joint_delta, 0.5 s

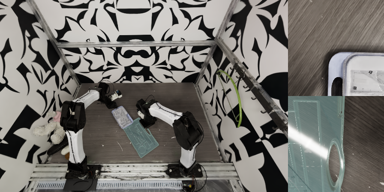R joints 40 106 79 -62 -2 4, 262 -84 78, -1 4 -100, 57 -82 -4, 19. L joints -8 123 95 -46 22 42, 449 166 56, 16 -42 -89, -81 -57 12, 21. Camera -117 -59 889, 62 0 -78, -1 -100 0

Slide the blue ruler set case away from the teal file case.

R499497484501519513499 L509501486514516510499
